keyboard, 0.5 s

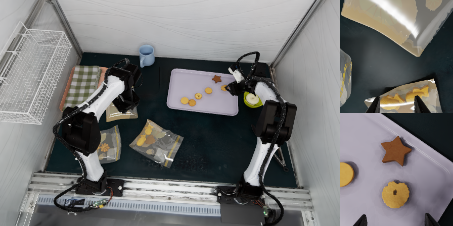R 343 892 635, -34 77 54, 85 1 53, 57. L -176 836 453, -7 100 -1, 79 6 61, 33. Camera 961, 2 88 47, 100 -2 0

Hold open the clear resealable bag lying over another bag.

R> x1 L> a58 w46 e9 j2
